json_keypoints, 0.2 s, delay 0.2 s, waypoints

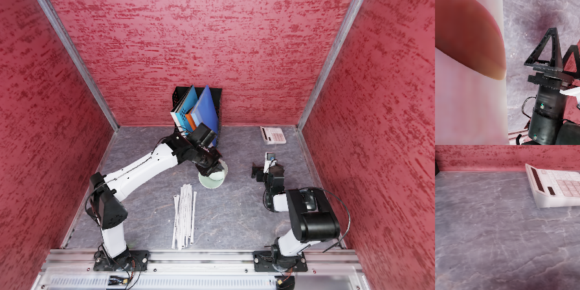R 392 -292 101, 94 2 -34, 2 -100 0, 97. L 288 -79 231, 14 -57 -81, 49 -67 56, 6. Camera -130 -68 882, 64 0 -77, 0 -100 0
{"right": {"points": [279.1, -293.7, 141.9, 390.9, -233.3, 101.0, 393.0, -350.3, 101.1]}, "left": {"points": [272.0, -9.9, 328.0, 294.7, -87.7, 238.5, 281.9, -70.0, 223.8]}}

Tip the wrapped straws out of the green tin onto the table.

{"right": {"points": [279.1, -293.7, 141.9, 390.9, -233.3, 101.1, 393.0, -350.2, 101.2]}, "left": {"points": [292.6, -29.2, 309.4, 281.8, -100.5, 213.0, 266.8, -88.4, 207.7]}}
